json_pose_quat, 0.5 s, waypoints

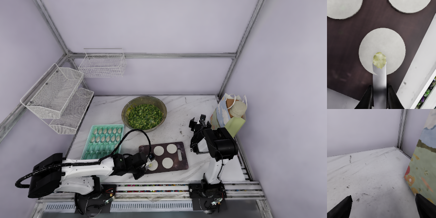R 412 -328 83, 92 -33 -19, -33 -94 2, 93. L 110 54 28, 20 -33 -92, -87 -50 -1, 19. Camera -131 -60 876, 64 -1 -77, -1 -100 0
{"right": {"position": [0.412, -0.328, 0.083], "rotation": [0.116, 0.762, -0.122, 0.625], "gripper": 0.093}, "left": {"position": [0.110, 0.054, 0.028], "rotation": [0.096, 0.848, -0.492, 0.173], "gripper": 0.019}}

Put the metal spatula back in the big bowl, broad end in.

{"left": {"position": [0.112, 0.048, 0.057], "rotation": [0.109, 0.846, -0.488, 0.186], "gripper": 0.015}}
